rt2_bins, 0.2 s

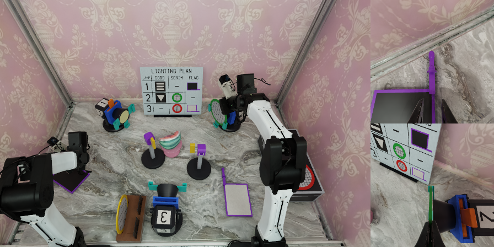R 540 -213 194, 63 33 -71, 46 -89 -1, 4. L 358 448 45, 38 64 -67, 86 -51 1, 23. Camera -127 -39 879, 63 -1 -77, -1 -100 1

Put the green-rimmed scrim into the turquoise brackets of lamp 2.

0 128 129 121 128 128 128 255 128 128 128 128 128 128 193
